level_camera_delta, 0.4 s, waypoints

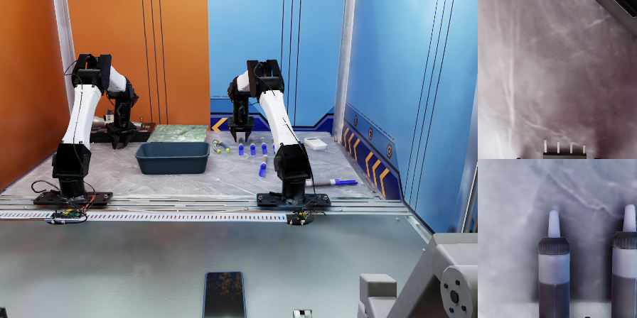R 9 459 1512, 1 93 36, 100 -1 0, 36. L -474 473 1469, -23 96 17, 70 4 71, 39. Camera 491, 0 34 94, 100 0 0

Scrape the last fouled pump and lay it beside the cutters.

R499446486501500500501 L510436496503500499501
